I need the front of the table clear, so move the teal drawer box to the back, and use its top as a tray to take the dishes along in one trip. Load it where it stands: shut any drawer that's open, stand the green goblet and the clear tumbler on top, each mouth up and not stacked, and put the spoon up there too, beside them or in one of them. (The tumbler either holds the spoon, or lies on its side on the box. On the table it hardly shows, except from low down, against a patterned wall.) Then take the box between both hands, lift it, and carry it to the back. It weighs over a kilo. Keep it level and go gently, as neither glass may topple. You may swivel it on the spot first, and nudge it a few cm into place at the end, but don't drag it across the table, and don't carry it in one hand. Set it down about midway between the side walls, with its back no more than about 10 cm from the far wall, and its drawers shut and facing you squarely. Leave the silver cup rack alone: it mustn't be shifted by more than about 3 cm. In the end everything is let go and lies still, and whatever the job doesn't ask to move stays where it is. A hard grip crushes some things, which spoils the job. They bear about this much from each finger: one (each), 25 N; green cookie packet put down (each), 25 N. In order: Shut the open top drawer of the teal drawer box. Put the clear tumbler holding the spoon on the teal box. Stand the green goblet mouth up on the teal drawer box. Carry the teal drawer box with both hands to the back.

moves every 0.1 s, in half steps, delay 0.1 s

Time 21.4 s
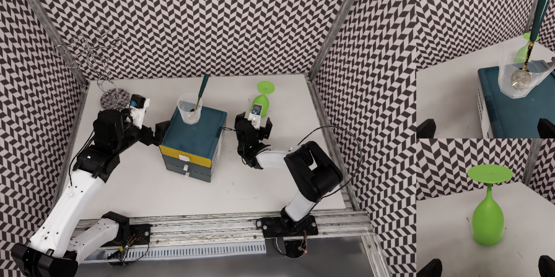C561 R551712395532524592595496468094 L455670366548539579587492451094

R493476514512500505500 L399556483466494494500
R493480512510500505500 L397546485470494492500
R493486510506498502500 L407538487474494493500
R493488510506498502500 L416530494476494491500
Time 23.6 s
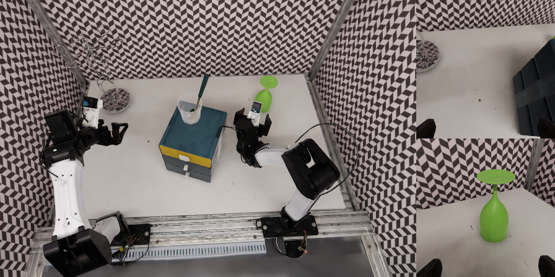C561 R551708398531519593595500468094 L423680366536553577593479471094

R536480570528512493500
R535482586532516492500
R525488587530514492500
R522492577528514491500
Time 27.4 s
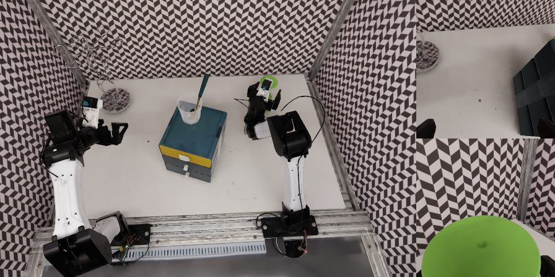C561 R569711433546498589589500454094 L423680366536553577593479471094

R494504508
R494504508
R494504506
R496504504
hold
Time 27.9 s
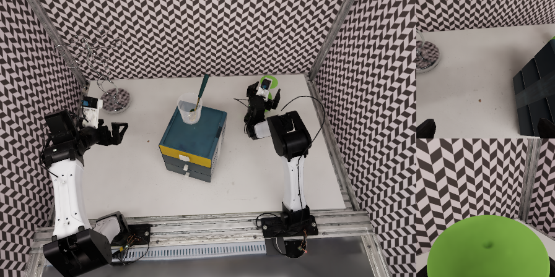C561 R568711434545499589589499455094 L423680366536553577593479471094

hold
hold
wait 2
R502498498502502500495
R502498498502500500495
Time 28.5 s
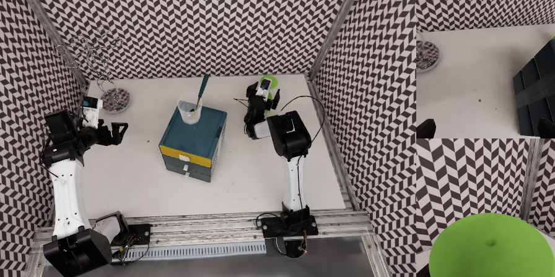C561 R568712434544500590590499456093 L423680366536553577593479471094

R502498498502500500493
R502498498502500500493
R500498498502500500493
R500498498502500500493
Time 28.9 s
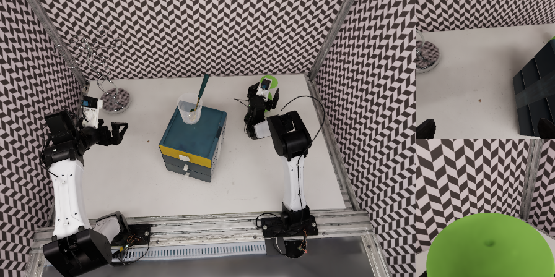C561 R568712434544499590590499456083 L423680366536553577593479471094

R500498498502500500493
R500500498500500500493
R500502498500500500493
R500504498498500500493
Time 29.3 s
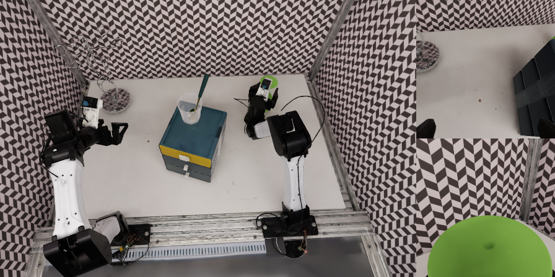C561 R568711434544499590590500456073 L423680366536553577593479471094

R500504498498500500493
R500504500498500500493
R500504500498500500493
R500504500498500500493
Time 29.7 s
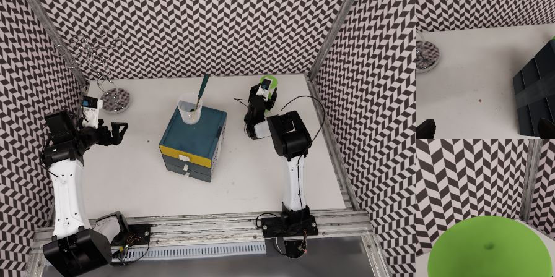C561 R568711434544498590590500456063 L423680366536553577593479471094

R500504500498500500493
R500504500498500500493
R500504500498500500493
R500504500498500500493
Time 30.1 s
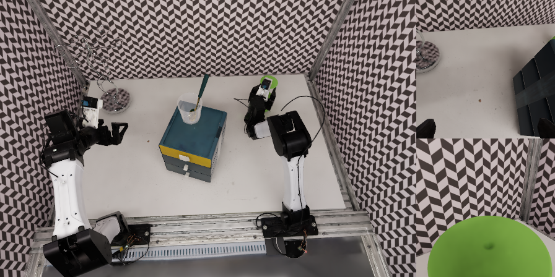C561 R568711434544499590590500456053 L423679366536553577593479471094

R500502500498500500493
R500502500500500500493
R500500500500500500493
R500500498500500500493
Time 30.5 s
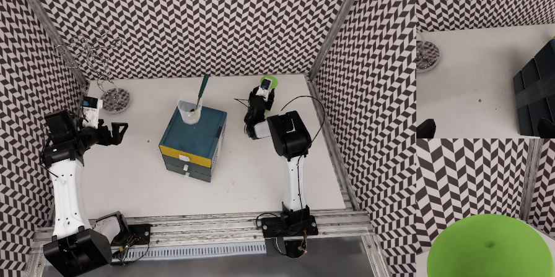C561 R568712434544499590590499456043 L423679366536553577593479471094

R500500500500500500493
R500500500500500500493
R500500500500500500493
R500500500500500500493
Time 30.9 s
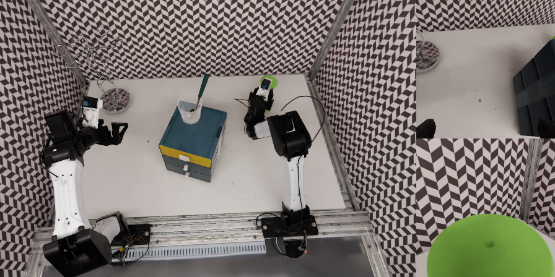C561 R568712434544499590590499456032 L423679366536553577593479471094

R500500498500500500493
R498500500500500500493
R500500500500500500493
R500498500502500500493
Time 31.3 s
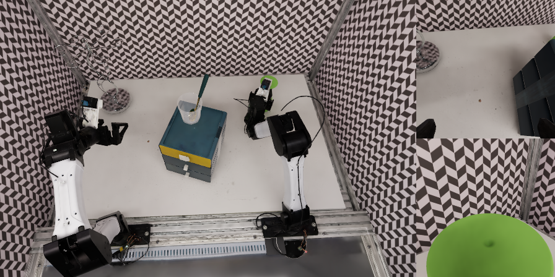C561 R568712434544499590590499456023 L423679366536553577593479471094

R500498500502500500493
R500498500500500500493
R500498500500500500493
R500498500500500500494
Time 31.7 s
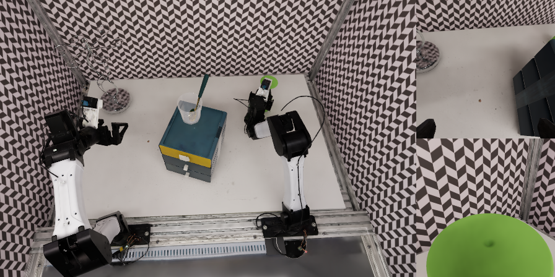C561 R568712434544499590590499456013 L423679366536553577593479471094

R500498500500500500495
R500500500500500500495
R500498500500500500495
R500498500500500500495
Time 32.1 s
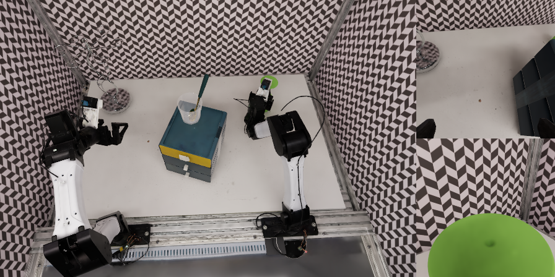C561 R568712434544499590590499456011 L423679366536553577593479471094

R502488498496502502506
R504478496490504503500
R510474493485508517500
R517470491482514531500
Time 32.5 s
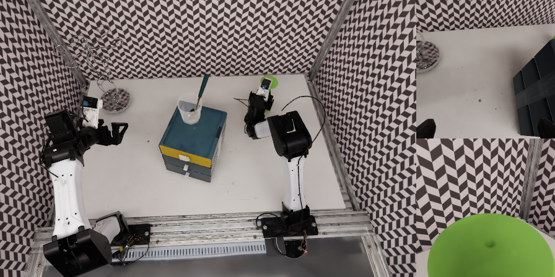C561 R568712434545503589590499455011 L423679366536553577593479471094

R519468483482518543500
R521468475483522549500
R522472459485522551500
R525476449485524553500
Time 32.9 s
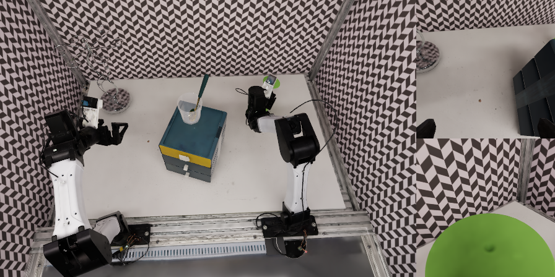C561 R569710431547523585585512449011 L423679366536553577593479471094

R527484443483522553500
R525484441483522553500
R523486443481520553500
R517490445481520553500
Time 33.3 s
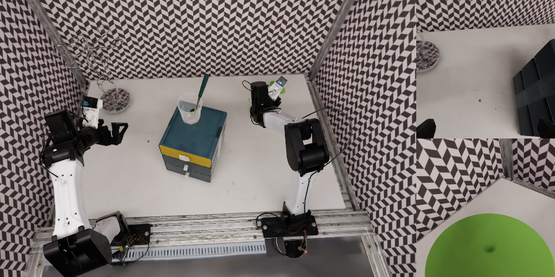C561 R573711423548544576575525439010 L423679366536553577593479471094

R515490451481520551500
R513492451481520551500
R510492454479522549500
R506492456479522549500
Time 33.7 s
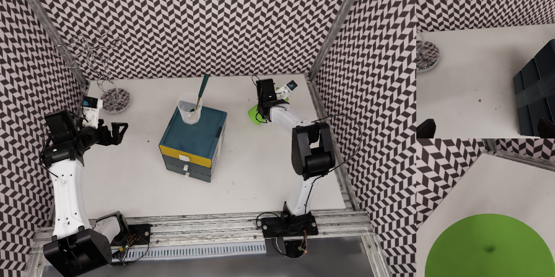C561 R575714416542563565561533428010 L423679366536553577593479471094

R502492460479522547500
R500498460477522547500
R500506462476522545500
R498514464472522545500
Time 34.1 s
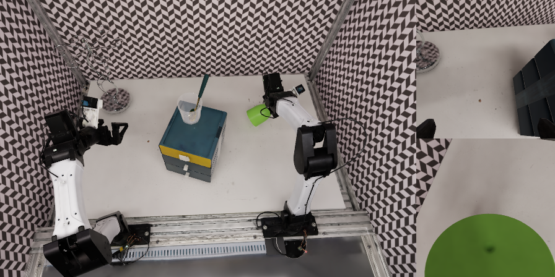C561 R576714412532578553545537419010 L423679366536553577593479471094

R496526466468522542500
R494536464466520542500
R492538462464520542500
R492532460464520542500
